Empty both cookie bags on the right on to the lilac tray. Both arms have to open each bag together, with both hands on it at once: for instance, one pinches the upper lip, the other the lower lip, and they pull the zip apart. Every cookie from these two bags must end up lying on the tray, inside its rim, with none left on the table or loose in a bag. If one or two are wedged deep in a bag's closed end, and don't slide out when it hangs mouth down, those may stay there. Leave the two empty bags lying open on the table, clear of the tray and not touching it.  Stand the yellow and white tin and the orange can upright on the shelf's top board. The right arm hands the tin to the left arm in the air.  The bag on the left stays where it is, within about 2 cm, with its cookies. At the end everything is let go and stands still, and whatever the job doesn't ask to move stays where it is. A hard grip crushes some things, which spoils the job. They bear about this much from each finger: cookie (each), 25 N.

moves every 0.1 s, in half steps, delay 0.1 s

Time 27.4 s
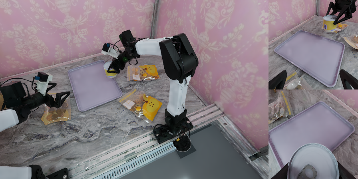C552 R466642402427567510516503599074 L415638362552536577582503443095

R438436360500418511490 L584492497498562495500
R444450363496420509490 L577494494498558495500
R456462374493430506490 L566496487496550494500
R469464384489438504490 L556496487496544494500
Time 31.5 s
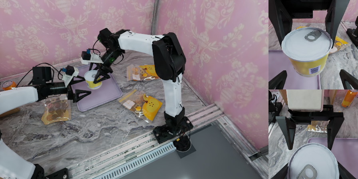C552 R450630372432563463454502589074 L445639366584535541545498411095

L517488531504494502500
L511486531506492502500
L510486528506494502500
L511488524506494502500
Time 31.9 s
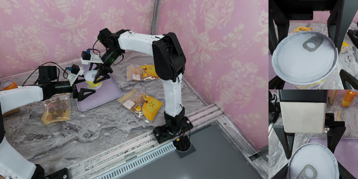C552 R450630372432563463454502589074 L449639369584535541545497411095

L510488526504494502500
L506488522504494502500
L504488521506494501500
L502488520506494501500
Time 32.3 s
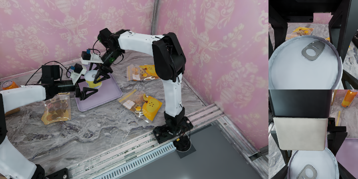C552 R450630372432563463454502589074 L451639370584536541545497411095

L501490518506496502500
L500492515
L497490516
L496490514
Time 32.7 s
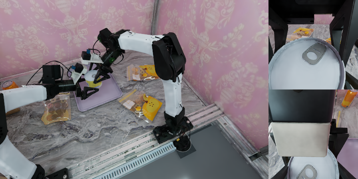C552 R450630372432563463454502589074 L452639371584535542546498411095

L496492514
L495494511
L496494509502496501465
L498496506502498501465
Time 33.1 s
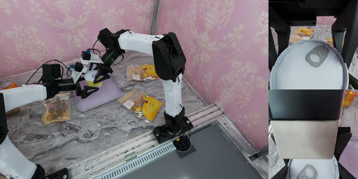C552 R450630372432563463454502589074 L452638372583535543546499411087

L498498504500498500482
L499498502500500500488
L499496502500500500488
L499496502500500500488
hold
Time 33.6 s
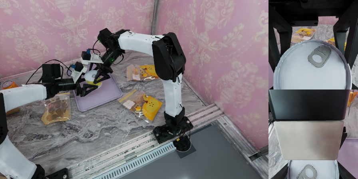C552 R450630372432563463454502589074 L451638372583535544547500412073

hold
hold
hold
R500500500500498500522
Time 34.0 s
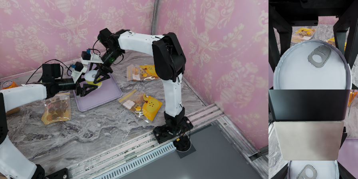C552 R450630372432563463454502589074 L451638372583536544547500412073

R500500500500498500522
R500500500500498500516
L502490501
L502488501505502498490
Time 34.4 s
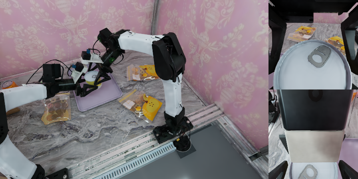C552 R450630372431563463454502589094 L451639372582537544548498412073

L502488501505502498490
L502488501505502498490
R503506497 L504488500505502498490
R508502501 L503490499505502498490
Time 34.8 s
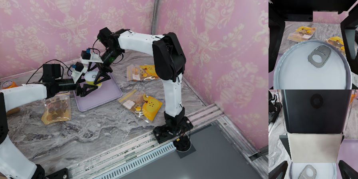C552 R450629372431562463453500588094 L451639372582537544548498412073

R514496504 L503490499
R527484514 L496492494
R538472518 L491494490
R554464532496506498500 L477490482
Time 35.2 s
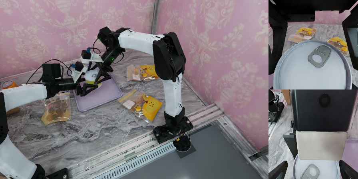C552 R451628372432563462452501588094 L451639373582536544548499412073

R565462537495510496500 L463488475501498498490
R567472535494518493460 L443476465500490500490
R566478533493526491460 L432466456500484500490
R559494530492538488474 L428452450497474501490
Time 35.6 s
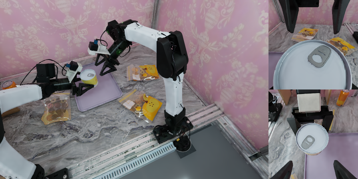C552 R459623379430563466458503591066 L445636372581535548551500414073

R554506532493550486494 L424444450497464501490
R549524538492562483500 L422436453494450499490
R541532552493570482500 L419432461489438500490
R538536564495574481500 L415430470487428499490
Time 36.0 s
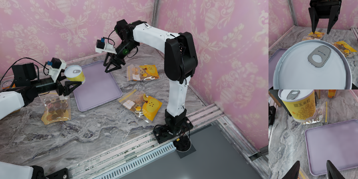C552 R467625382429566476477511597050 L434622365571531563565504424073

R535534570497578481500 L411434475486422498490
R538534573497580481500 L405440477482418497490
R541532572499580482500 L399440481482416497490
R542530575499582482500 L392428482486414498490
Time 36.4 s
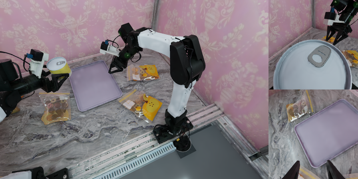C552 R471632388432573495510517598050 L424607360548531582586503448073

R545530574499582482500 L391418479490412498490
R546530574501582483500 L392416473492412499490
R547530573501582483500 L391418471492412499490
R548528571501582483500 L392420467491412501490
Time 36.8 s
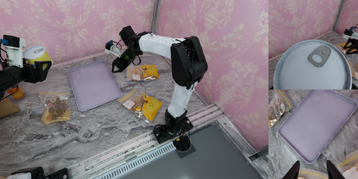C552 R476639395442580513544518588050 L411591357516532594599500483073

R549528569503584484500 L389420465491410501490
R551534570502584481500 L389422465491410501490
R550542565500582480500 L384430466488408502490
R549548564498582480500 L380444460487410501490
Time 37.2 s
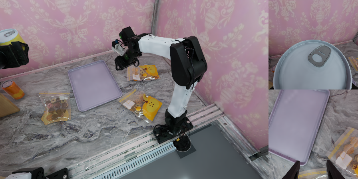C552 R482643403457585529573514567050 L400572354483530594598498519073

R547542564500582480500 L379450452487410501490
R547530564502580481500 L374466444488414503490
R546524561503578482500 L372474438488420503490
R545520552503568482500 L362492430488424503490
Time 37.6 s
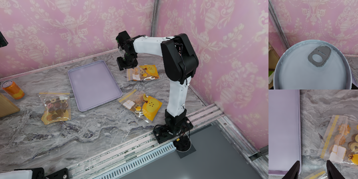C552 R487651410477591535592509538050 L386560350452532582586497552073

R545520543503562484500 L359500429488428503490
R539514530504548486500 L360510427489434504490
R535508526506538487500 L364512431489440504490
R531502520507528490500 L365510434491444505490
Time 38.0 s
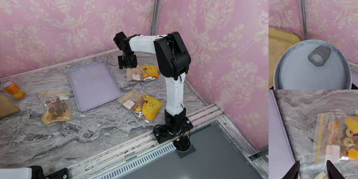C552 R491655415491593537599504515050 L365558341430534562565497576073

R524498519508520491500 L368506437492446503490
R522496516508516492500 L377504441494450504490
R520496515508514492500 L388502446494454504490
R519496517509512493500 L409502452494460504490
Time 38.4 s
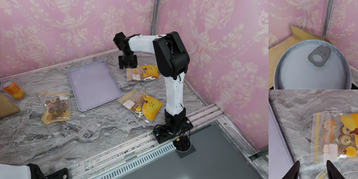C552 R492655415494593537599503510050 L345559332417536542545499589073

R517498516509510493500 L421498460496466505490
R515498515507508494500 L443498467496472505490
R511500511506506496500 L455498468496476505490
R505500509505504498500 L470496474496480505490
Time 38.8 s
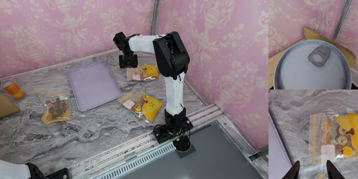C552 R493655416497592539600500507050 L335560329413537532534499594073

R502500505 L477496477496482505490
L483498480496484505490
L483500480496484505490
L483502480494484504490
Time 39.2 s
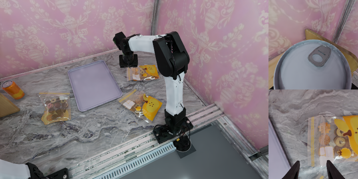C552 R494654417499591541600499505050 L334559328412536531533499594073

R500504496 L485502480494484504490
R502504494 L486502483496486505490
R502502496 L488502486497490503490
L491500490497492503490
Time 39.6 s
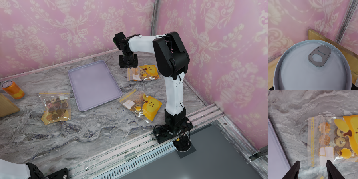C552 R494655417499591541600499505050 L333559327410536527529501596073

L495502496
hold
L498504504
L500504504
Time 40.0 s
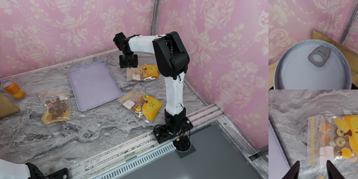C552 R494655417499591541600499505050 L332559325409534523525502597073

L502504505
L502504505
L502502505
L501502503
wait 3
R498508504498500499471 L501510503
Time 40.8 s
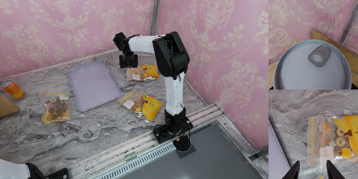C552 R494655417499591541600499505050 L332559325409535523525502597073

R497516507498500499471 L502520501
R497538518500500500485 L503536499
R493560527 L508532492
R493556525 L512504488510502507490
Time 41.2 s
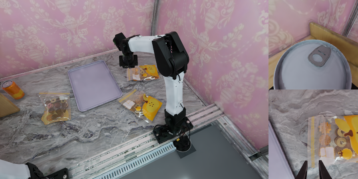C552 R493656418499591541600499505022 L330568327410539521525505597073

R498556525 L512490488512502507490
R497548527 L508496491507502503490
R496546529 L507500494506502502490
R499544523 L509502495
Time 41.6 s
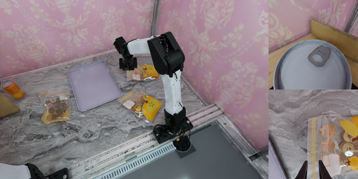C552 R493663421499591541600499505022 L331569326409536523525503597073

R499540517 L509504493
R500534515 L509504493
R500532515 L509506493
R501534513 L509506493
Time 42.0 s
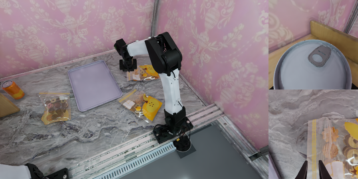C552 R492667423498591541600499505022 L331569326409534523525501597073

R501536513 L508508492
R502530510 L508508492
R502528510 L509508493
R502526510 L509508493
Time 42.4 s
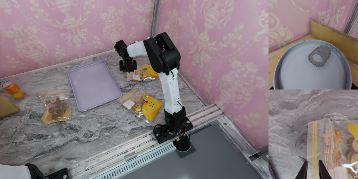C552 R492670424498591541600500505022 L331569326409533523525501597073

R503524508 L509508493
R502522505 L508508492
R503520503 L509508493
R503518503 L507508494
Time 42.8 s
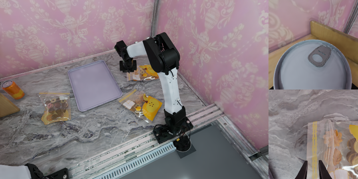C552 R492671425498591541600500505022 L331569326409533524526501597073

R503518503 L504508495
R504518502 L501508498
R504516502 L500508500
R502512501 L500508500
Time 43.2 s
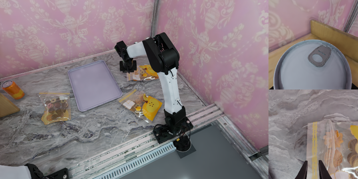C552 R492672425498591541600499505022 L332569326409534524526501597073

R502504501 L500508500
R503504499 L500508500
R503504499 L500506500
R502504496 L500506500
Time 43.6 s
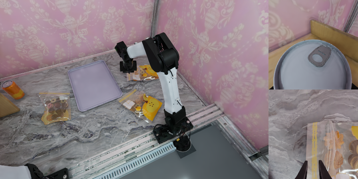C552 R492673426498591541600500506022 L332569326409534524526501597073

R502504496 L500506500
R502504496 L500506500
R502504496 L500506500
R502504496 L500506500
R502504496 L500506500
R502504496 L500506500
R502504496 L500506500
R502504496 L500506500
R502504496 L500506500
R502504496 L500506500
R502504496 L500504500
R502502496 L500504500
R502502496
R502502496498500499478 L500504500500500500524
R501502498498500499478 L500504500500500500524
R501500498498500499494 L499498502502500501516
L497494503
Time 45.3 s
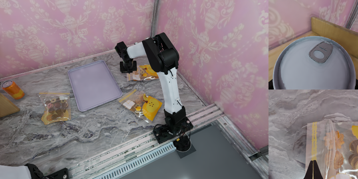C552 R492673425498591541600499506002 L332571325410536523526502597095

L497494503
L498494504
L498494504
L498494504
L498494504
L498494504
L497494503
L497496503
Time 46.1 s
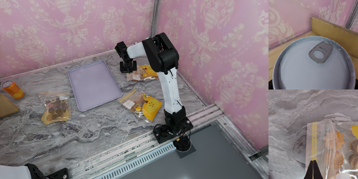C552 R492673425498591541600499506002 L332571325410536524526502597095

L497496503
L497496501
L497496501
L498496499
